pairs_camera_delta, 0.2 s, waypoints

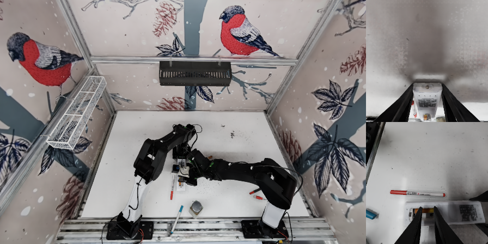R -13 295 847, -67 45 59, 3 -78 63, 19. L -9 223 949, -3 73 68, 100 3 2, 49. Camera 884, 2 -64 -76

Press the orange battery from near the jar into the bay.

R: position x=+6 y=+19 z=+11 rotation rx=-1.6 ry=+1.4 rz=-1.9 grip=-1 | L: position x=+8 y=-3 z=+7 rotation rx=+1.4 ry=+0.8 rz=-1.3 grip=-43
